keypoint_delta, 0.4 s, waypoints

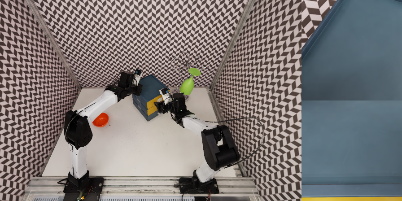R 50 679 559, -57 36 74, 80 1 60, 71. L -79 635 642, 39 57 72, 88 0 -48, 5. Camera 870, -1 77 64, 100 1 0

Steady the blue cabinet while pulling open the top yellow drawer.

R505500494547500537449498463 L494524489492506499500506494
